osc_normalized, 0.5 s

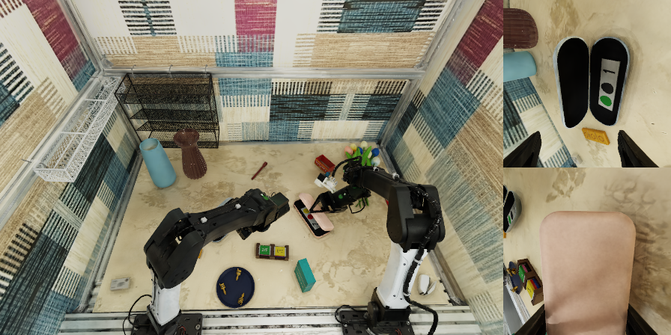R 355 -191 51, -3 67 -74, 33 -70 -64, 69. L 297 121 116, 46 50 -73, -50 -53 -68, 71. Camera -108 54 875, 63 0 -77, -1 -100 -1

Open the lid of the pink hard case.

[0.045, -0.069, 0.003, 0.306, 0.159, -0.030, -0.38, -0.001, -0.004, -0.001, -0.002, -0.003, -0.001, -0.55]
